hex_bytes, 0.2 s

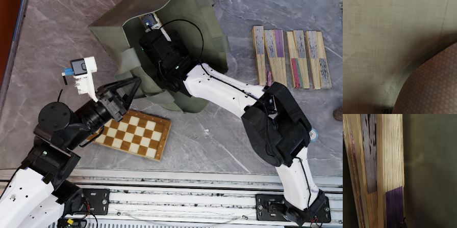R -19 718 469, -4 53 84, 87 -39 29, 0. L -88 566 260, 73 3 69, 45 -77 -44, 18. Camera 817, -1 95 31, 100 1 0

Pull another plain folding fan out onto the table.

7F77E183380280B807FFF800800800800800800FFF
